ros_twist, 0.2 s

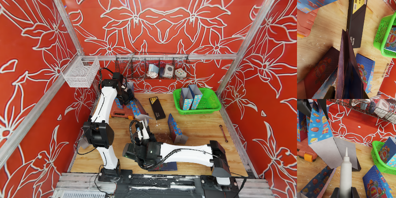R 194 121 257, 97 4 -24, 11 -95 28, 16. L 384 222 262, 30 -44 -85, 35 -78 53, 28. Camera -151 72 881, 67 6 -74, 7 -100 -2

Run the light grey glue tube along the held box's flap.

right_twist: {linear: {x: 0.001, y: 0.001, z: -0.002}, angular: {x: 0.00, y: 0.00, z: 0.00}}
right_gripper: {position: 0.012}
left_twist: {linear: {x: 0.000, y: 0.000, z: 0.000}, angular: {x: 0.00, y: 0.00, z: 0.00}}
left_gripper: {position: 0.024}
